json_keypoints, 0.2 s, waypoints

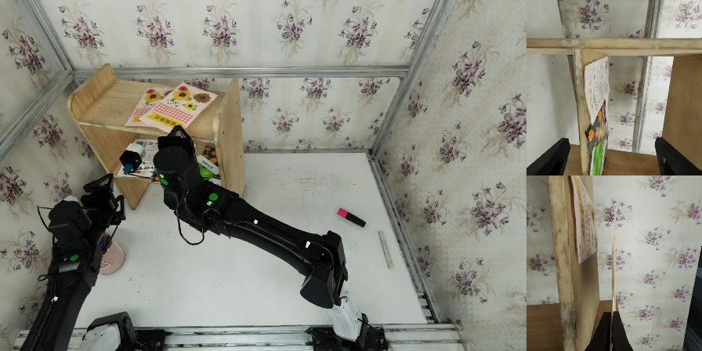R 358 128 465, 98 18 7, -6 -5 100, 1. L 336 344 275, 99 0 -15, 15 0 99, 77. Camera -132 -58 884, 64 -2 -76, -1 -100 1
{"right": {"points": [239.9, 106.7, 456.9, 358.4, 128.6, 454.8, 357.1, 127.6, 475.6]}, "left": {"points": [217.5, 343.7, 294.0, 343.6, 344.0, 323.5, 328.6, 343.5, 227.4]}}

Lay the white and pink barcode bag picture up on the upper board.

{"right": {"points": [246.5, 116.8, 441.5, 365.3, 135.7, 437.3, 364.3, 135.8, 457.3]}, "left": {"points": [217.5, 343.9, 294.2, 343.5, 344.0, 324.0, 328.5, 343.7, 227.5]}}
